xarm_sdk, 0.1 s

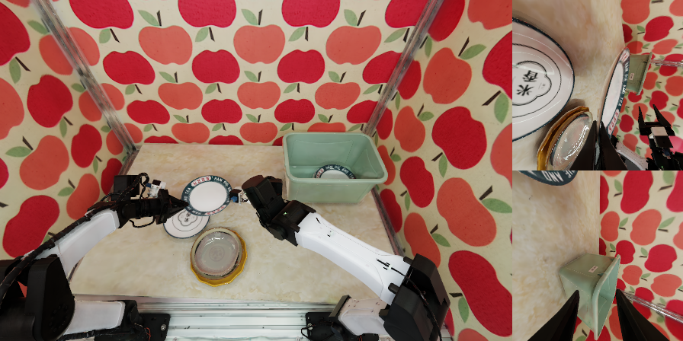R 349 -99 225, 86 -4 -50, 50 -1 86, 50. L 333 187 139, 40 -75 -53, 30 -44 85, 5. Camera -54 -55 793, 63 0 -77, 0 -100 0
right.set_servo_cartesian([348.8, -98.9, 225.1, 120.2, 0.6, 87.7])
right.set_gripper_position(459)
left.set_servo_cartesian([332.7, 186.8, 138.9, 122.0, 3.1, 29.8])
left.set_gripper_position(41)

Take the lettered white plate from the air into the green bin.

right.set_servo_cartesian([338.0, -66.3, 220.0, 119.1, -0.5, 97.2])
right.set_gripper_position(457)
left.set_servo_cartesian([370.1, 161.4, 166.5, 119.7, -2.4, 24.9])
left.set_gripper_position(0)
